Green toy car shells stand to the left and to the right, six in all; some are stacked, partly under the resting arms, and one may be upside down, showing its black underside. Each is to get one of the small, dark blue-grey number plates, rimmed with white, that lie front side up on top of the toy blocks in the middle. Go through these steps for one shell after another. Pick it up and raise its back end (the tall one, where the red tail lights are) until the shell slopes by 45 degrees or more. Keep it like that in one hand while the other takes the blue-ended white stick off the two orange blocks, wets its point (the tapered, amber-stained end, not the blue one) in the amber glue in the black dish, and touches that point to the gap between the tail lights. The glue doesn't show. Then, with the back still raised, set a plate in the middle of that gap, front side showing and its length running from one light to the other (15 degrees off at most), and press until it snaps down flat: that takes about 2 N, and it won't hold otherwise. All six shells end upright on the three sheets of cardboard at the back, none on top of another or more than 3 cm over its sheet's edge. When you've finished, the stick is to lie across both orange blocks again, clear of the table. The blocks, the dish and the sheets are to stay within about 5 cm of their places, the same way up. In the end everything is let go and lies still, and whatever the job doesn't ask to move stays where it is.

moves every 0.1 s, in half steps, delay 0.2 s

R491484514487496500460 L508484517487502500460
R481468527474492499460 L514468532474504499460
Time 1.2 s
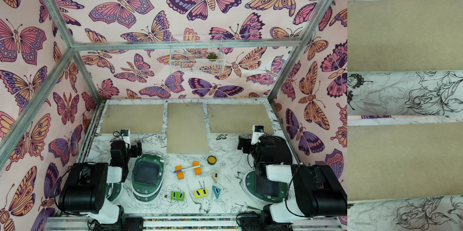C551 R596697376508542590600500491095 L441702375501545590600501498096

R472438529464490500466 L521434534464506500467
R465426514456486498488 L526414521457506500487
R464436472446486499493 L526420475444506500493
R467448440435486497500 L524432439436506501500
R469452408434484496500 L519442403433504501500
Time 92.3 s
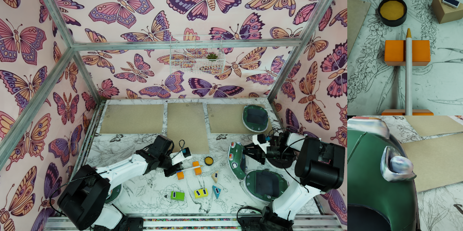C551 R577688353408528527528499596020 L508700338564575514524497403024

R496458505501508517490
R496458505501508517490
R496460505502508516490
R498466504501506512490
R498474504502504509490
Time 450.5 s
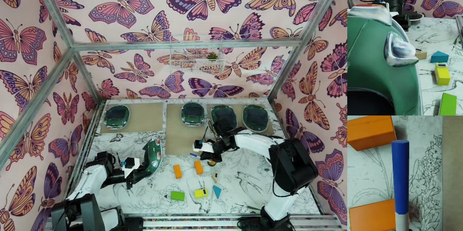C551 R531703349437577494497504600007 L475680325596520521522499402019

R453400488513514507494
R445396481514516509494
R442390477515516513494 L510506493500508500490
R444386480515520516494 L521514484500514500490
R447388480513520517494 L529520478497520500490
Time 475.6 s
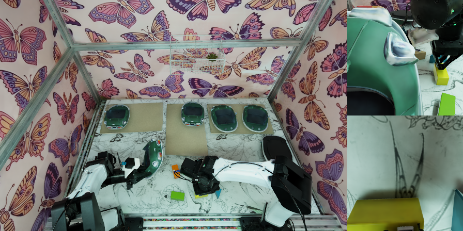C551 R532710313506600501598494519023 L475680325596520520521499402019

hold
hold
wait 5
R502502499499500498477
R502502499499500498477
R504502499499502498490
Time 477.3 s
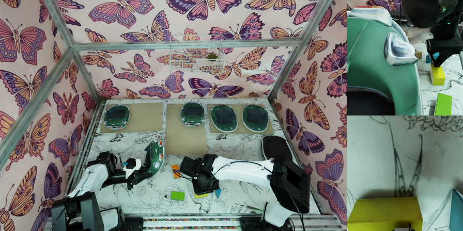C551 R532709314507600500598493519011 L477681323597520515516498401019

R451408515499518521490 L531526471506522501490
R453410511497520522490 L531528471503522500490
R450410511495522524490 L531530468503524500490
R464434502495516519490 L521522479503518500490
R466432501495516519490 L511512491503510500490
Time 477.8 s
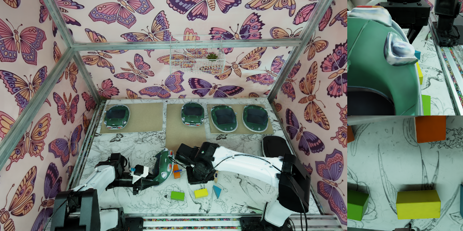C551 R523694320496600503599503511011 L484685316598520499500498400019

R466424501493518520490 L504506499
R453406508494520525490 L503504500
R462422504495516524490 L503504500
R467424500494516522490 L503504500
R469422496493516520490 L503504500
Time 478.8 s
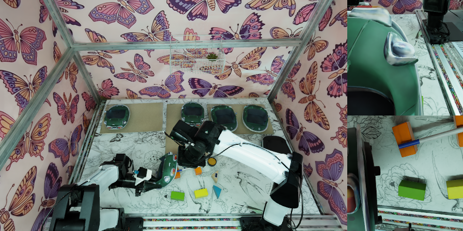C551 R510670326477597504597523493011 L486687314598520494494499400019

R466452491496504511490
R475456487496504508490
R483462481496502508490
R483472481498502507490
R481478482496500505490
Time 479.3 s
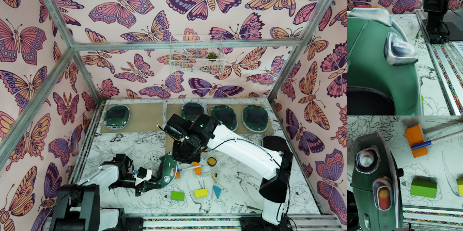C551 R505665329476597504596524489011 L486687314598520494494499400019

R476480485
R473482488498500504490
R473482485
R479478486
R488476484500500507490
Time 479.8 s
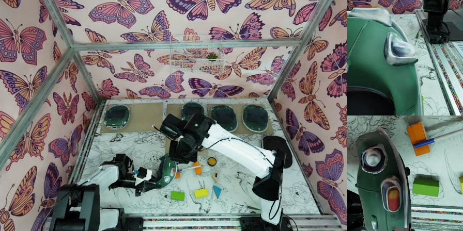C551 R502666329478598502597522488011 L486687314598520494494499400019

R492472486500502507490
R491472489502502509490
R490472487502500509490
R490474487502500509490
R491476489502500509490
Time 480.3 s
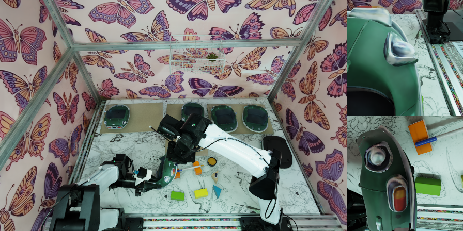C551 R501666328479598501597521488011 L486687314598520494494499400019

R495478494502500506490
R499482496
R500484497
R502490496
R502492496
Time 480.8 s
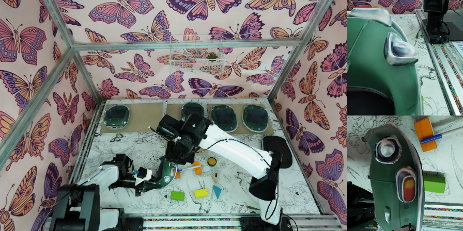C551 R500664327477597502597523488011 L486687314598520494494499400019

R503494498
R502496499
hold
hold
hold
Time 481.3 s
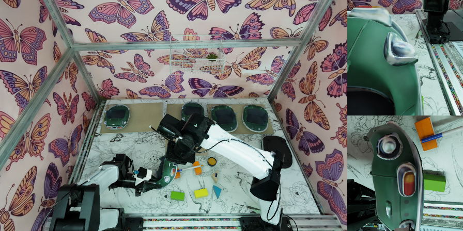C551 R500663327476597503596524488011 L486687314598520494494499400019

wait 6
R499510506
R499516508
R499516508
R497518510
R496518511
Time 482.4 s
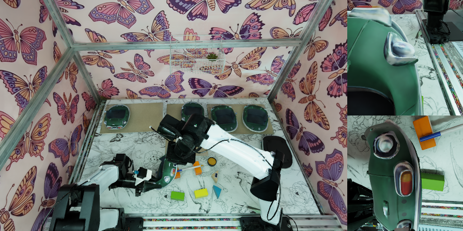C551 R501664326477597502597523488011 L486687314598520494494499400019

R496518511
R496516511
R493514510
R494510509
R495506506 L501496502
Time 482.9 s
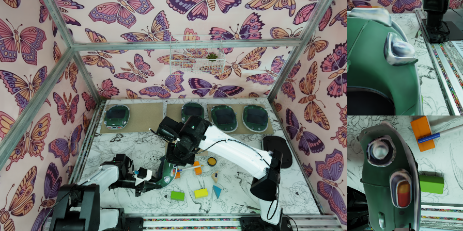C551 R500667327478598501597522488011 L486688314598520493493499400019

R498502504 L502496503
R498502504 L502496503
R498502504 L501496504
R496502505 L501496504
R497502502 L500496503
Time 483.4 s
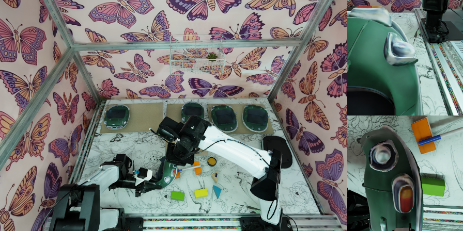C551 R500668328478597501597522487011 L486688313598521493493497400019

R497500502 L500496503
R497500502 L500496503
R497498502 L500496503
R496498501 L500496503
R496498501 L501496502
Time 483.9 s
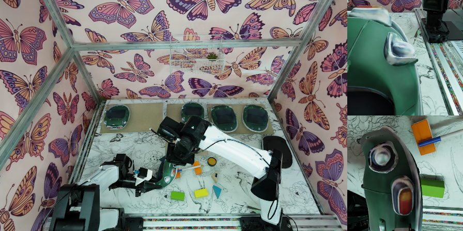C551 R500668328478597502597523489011 L486688314598521493493498400019

R497498502 L501496502
R497498502 L501496502
R497498502
hold
hold
R498504501
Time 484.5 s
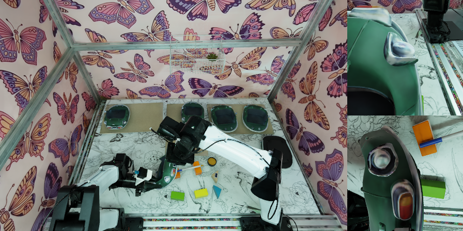C551 R500668328477597502597523489011 L486688314598520494493500400019

R497510502
R494516502
R492522503
R492522503
R492520503
R494512502
R494512502
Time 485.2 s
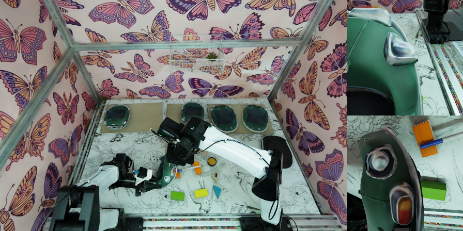C551 R500670328477597502597523488010 L486688314598520494494498400019

R494512502
R494512502
R494512502
R494510502
R494508502
R494508502
R494508502
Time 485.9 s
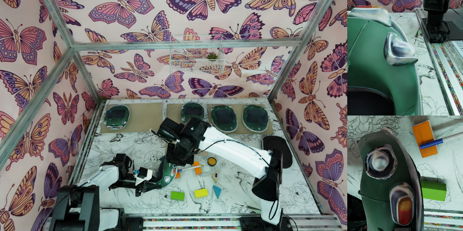C551 R500670328477597502597523488010 L486688314598521493494498400019

R494508502
R494506502
R494506502
R494506502
R494506502
R496506501
R496504501
R496506501
R496504501
R496504501
R496504501
R498500501
R500496500
R503490500
R503486500
R503486500
R503488500
R503490500
R503492500
R503492500
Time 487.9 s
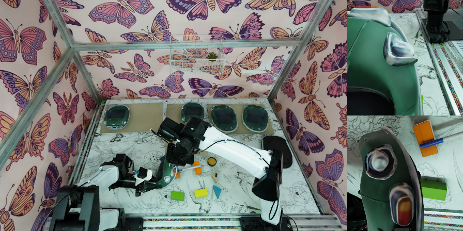C551 R500670328476597502596524488010 L486688314598520494494499400019

R504496499
R504498499 L497504500
R504498499 L497504500
R504498499 L497504500
R504500502 L498504501
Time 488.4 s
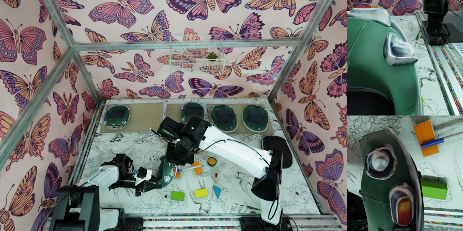C551 R500669328476597502596524489010 L486687314598519494494499400019

R504500502 L498504501
R504500502 L498504501
R504500502 L498504501
R504500502 L498504501
R504500502 L498504501
L498504501
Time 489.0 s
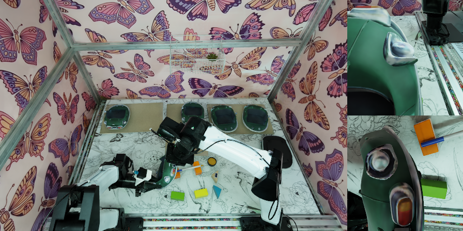C551 R500669328476597502596524489010 L486687314598519493493500400019

L498504501
R503502500 L498504501
R502502499 L500504500
R502502499500500500515 L500504500
R502502499498500501515 L499504498
R502502499500500500512 L500504500
R511504494
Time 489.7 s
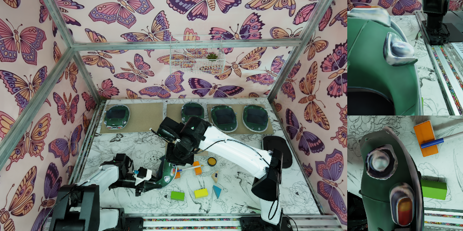C551 R499669328475597503596525489018 L486687314598519493493500400019

R511502494
R511500494
R517490492
R521478491
R528452491498500504500
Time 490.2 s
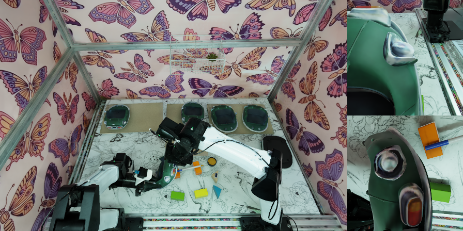C551 R498670329475597503596525489024 L486688314598521493493500400019

R536424488499500508500
R534428489499500508500
R531438488499498506500 L499502496
R517456487499496506500 L499504496
R506472488499496506500 L499504496
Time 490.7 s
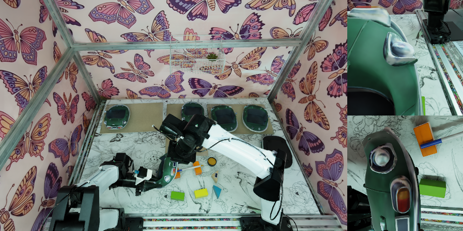C551 R502665329475597503596525487024 L486687314598520494493501400019

R503476490498496507500 L499504496
R501474492499496508500 L499504496
R500474493500496507500 L499504496
R499478496500498507500 L500502497
R499484498 L499502498
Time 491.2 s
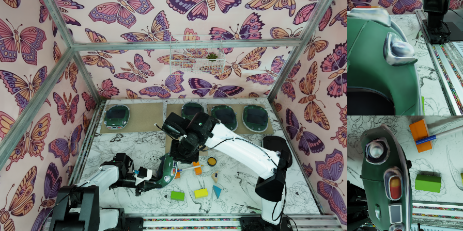C551 R503662328474597502596526488024 L486687314598520493493500400019

R500496497
hold
hold
hold
hold
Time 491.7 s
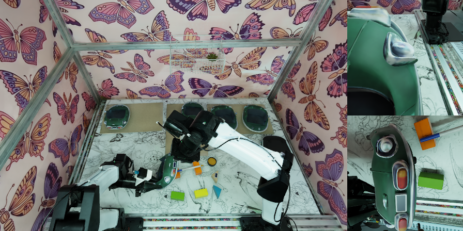C551 R503660327472596502595528489024 L486687313598520493493499400019

hold
hold
hold
hold
hold
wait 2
